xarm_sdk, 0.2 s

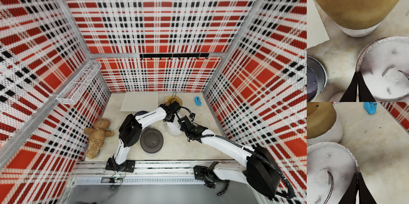R 298 -175 104, 64 -20 -75, -31 -95 -1, 4. L 350 -22 103, 35 -12 -93, -31 -95 0, 3. Camera -49 62 796, 64 6 -77, 8 -100 -1
right.set_servo_cartesian([297.8, -175.1, 103.8, -179.3, -41.8, -18.4])
right.set_gripper_position(38)
left.set_servo_cartesian([350.0, -21.9, 103.2, 179.8, -21.5, -18.0])
left.set_gripper_position(29)

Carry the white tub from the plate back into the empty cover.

right.set_servo_cartesian([298.4, -174.3, 100.8, -179.5, -41.6, -18.3])
right.set_gripper_position(0)
left.set_servo_cartesian([349.8, -21.4, 100.2, 179.8, -21.1, -18.0])
left.set_gripper_position(0)
